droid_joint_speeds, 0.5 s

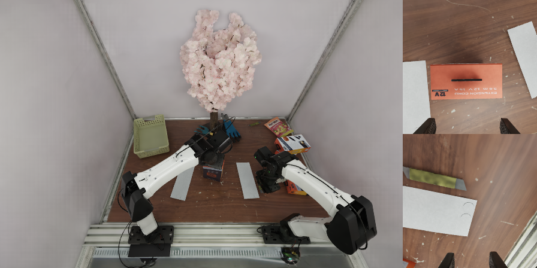R joints 26 74 57 -73 0 99, 179 -219 116, -1 0 -100, -96 -28 1, 35. L joints -53 97 98 -70 -12 -33, 263 22 227, 38 -15 -91, -31 -95 3, 60. Camera -120 59 887, 64 2 -77, 0 -100 -2

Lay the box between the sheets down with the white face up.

[0.00, 0.00, 0.00, 0.00, 0.00, 0.00, 0.62, -0.01, 0.00, 0.00, 0.00, -0.02, -0.01, 0.35]
